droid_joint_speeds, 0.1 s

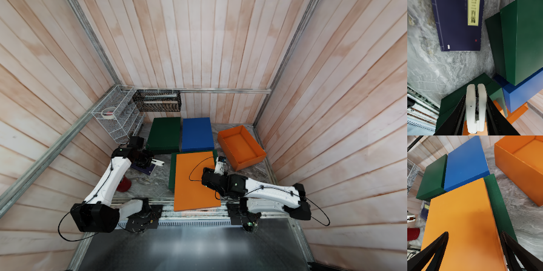R joints 75 58 53 -51 41 74, 170 -102 206, 74 23 -64, -5 -92 -39, 90. L joints -1 68 64 -66 7 -74, 256 278 172, 34 -12 -93, 88 -31 36, 27. Camera -118 -50 874, 64 -1 -77, -1 -100 0

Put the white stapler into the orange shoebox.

[-0.23, 0.02, 0.16, -0.04, -0.32, -0.48, 0.07, 0.33, -0.10, -0.01, 0.38, 0.53, 0.34, 0.77]
